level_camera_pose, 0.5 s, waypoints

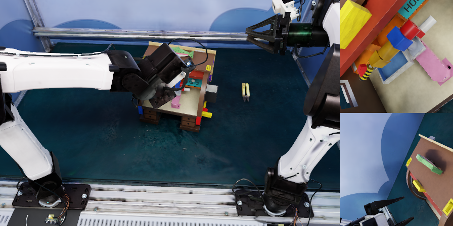R 219 358 612, -91 20 35, 34 86 39, 32. L -24 497 560, 18 65 73, 52 57 -63, 54. Camera 686, 0 74 68, 100 0 0
R555590403409520535534586539032 L494624390518565573552557437054

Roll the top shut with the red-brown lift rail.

R555589403409520535534586539033 L499616393520556580594512468054
